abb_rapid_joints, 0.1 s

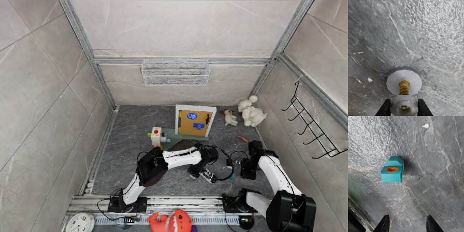R joints -12 63 37 -63 0 -83, 147 -340 69, 0 -1 -100, 94 -33 1, 44. L joints -67 122 95 -64 0 61, 160 -66 52, -1 1 -100, -79 61 1, 29. Camera -120 63 901, 64 0 -77, 0 -100 0
T_ROB_R: MoveAbsJ [-12.4,63.1,36.9,-63.0,-0.3,-83.4], vmax, fine, tool0;
T_ROB_R: g_MoveTo 43.9;
T_ROB_L: MoveAbsJ [-66.7,122.0,94.7,-63.8,-0.3,61.0], vmax, fine, tool0;
T_ROB_L: g_MoveTo 29.4;

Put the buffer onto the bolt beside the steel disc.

T_ROB_R: g_MoveTo 44.0;
T_ROB_L: MoveAbsJ [-66.8,122.2,94.3,-63.1,-0.7,61.4], vmax, fine, tool0;
T_ROB_L: g_MoveTo 0.0;
